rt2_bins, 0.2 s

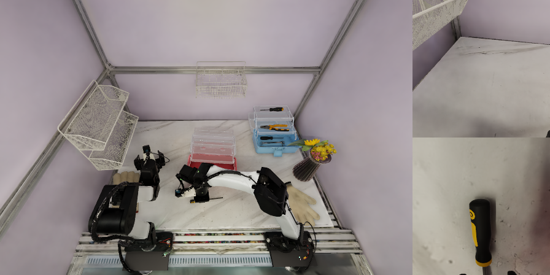R 182 85 50, -1 8 -100, 99 11 0, 30. L 376 354 130, 90 35 -25, 33 -94 -11, 92. Camera -110 63 877, 63 -1 -78, -1 -100 1

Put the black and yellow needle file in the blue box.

0 127 127 122 128 128 129 168 128 128 128 128 128 128 0
